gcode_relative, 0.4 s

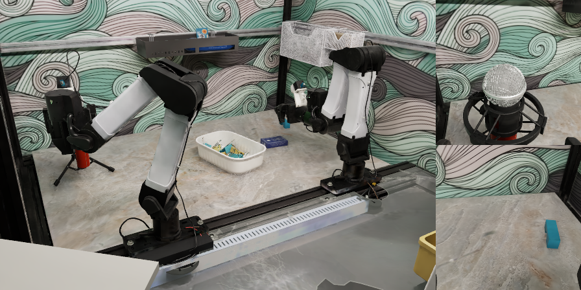R 364 -330 149, 99 -12 -8, -12 -99 1, 94. L 317 437 265, 97 -26 -1, -26 -97 2, 80. Camera -756 567 603, 81 -43 -39, -47 -88 0

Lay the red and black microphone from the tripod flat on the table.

T2 G91 G1 X0.0 Y0.0 Z0.0 A0.0 B0.0 C0.0 S80.5
